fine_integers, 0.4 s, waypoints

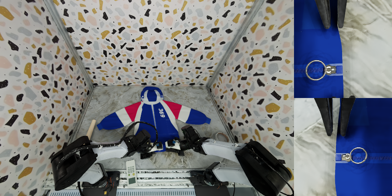R 147 -86 31, -5 79 -61, 100 6 0, 10. L 135 8 32, 2 -64 -77, -100 -3 0, 12. Camera -62 59 790, 65 -1 -76, -1 -100 1
14656,-8638,3103,-16167,-17169,-7906,1009,13542,807,3173,18509,-17879,6723,1163

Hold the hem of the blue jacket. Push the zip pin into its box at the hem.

14791,-8636,3034,-16276,-17227,-7880,0,13965,798,5026,19758,-16701,7351,1560
